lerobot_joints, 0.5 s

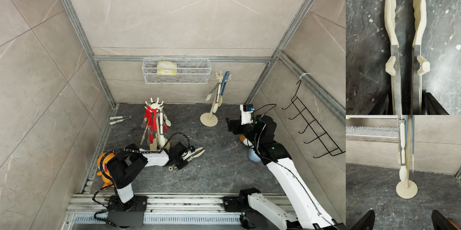R joints 10 55 58 -23 0 -1, 333 -246 329, 92 17 -35, 18 -98 0, 74. L joints -50 101 47 -6 5 9, 234 -3 15, 25 -45 -86, -87 -50 1, 47. Camera -114 72 885, 64 0 -77, 1 -100 1
{"right_j1.pos": 10.3, "right_j2.pos": 55.0, "right_j3.pos": 57.8, "right_j4.pos": -23.1, "right_j5.pos": -0.3, "right_j6.pos": -0.6, "right_grip.pos": 78, "left_j1.pos": -50.4, "left_j2.pos": 100.7, "left_j3.pos": 47.0, "left_j4.pos": -6.4, "left_j5.pos": 4.7, "left_j6.pos": 8.5, "left_grip.pos": 50}

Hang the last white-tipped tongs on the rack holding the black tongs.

{"right_j1.pos": 10.3, "right_j2.pos": 55.0, "right_j3.pos": 57.8, "right_j4.pos": -23.1, "right_j5.pos": -0.3, "right_j6.pos": -0.6, "right_grip.pos": 53, "left_j1.pos": -51.4, "left_j2.pos": 92.1, "left_j3.pos": 49.3, "left_j4.pos": -16.6, "left_j5.pos": 4.0, "left_j6.pos": 7.2, "left_grip.pos": 51}
